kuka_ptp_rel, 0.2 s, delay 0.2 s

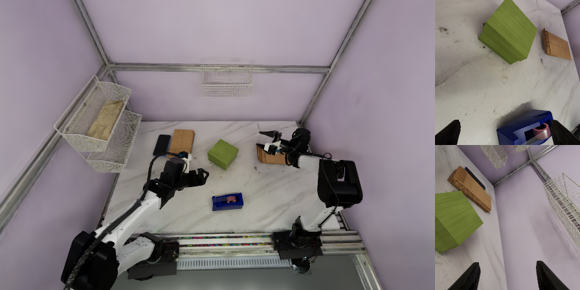R joints -7 98 49 35 -65 -72, 421 -202 207, 52 85 -11, 50 -19 85, 59. L joints -28 65 39 -15 15 -31, 272 110 154, 51 -57 -64, -22 -81 54, 92. Camera -115 77 875, 61 -8 -79, -9 -100 3

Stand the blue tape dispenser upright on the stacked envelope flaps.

R: GRIP(60.3)
L: PTP_REL {A1 -5.69, A2 4.47, A3 3.95, A4 -4.89, A5 0.62, A6 14.19}
L: GRIP(92.2)
